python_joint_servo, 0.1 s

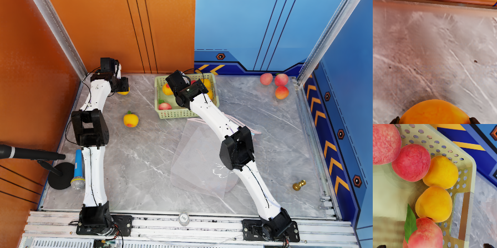R joints 38 150 148 -57 39 -6, 539 -25 137, 70 -27 -66, 28 -75 60, 77. L joints 5 153 138 -42 4 -1, 639 347 45, 56 -2 -83, 6 -100 6, 54. Camera -99 -11 933, 51 3 -86, 3 -100 -1
right.servo_j([0.656, 2.621, 2.576, -0.993, 0.687, -0.111])
right.gripper.move(0.077)
left.servo_j([0.085, 2.666, 2.416, -0.732, 0.070, -0.015])
left.gripper.move(0.054)

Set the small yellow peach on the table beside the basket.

right.servo_j([0.656, 2.601, 2.560, -0.974, 0.687, -0.111])
right.gripper.move(0.078)
left.servo_j([0.103, 2.689, 2.454, -0.733, 0.002, -0.009])
left.gripper.move(0.049)
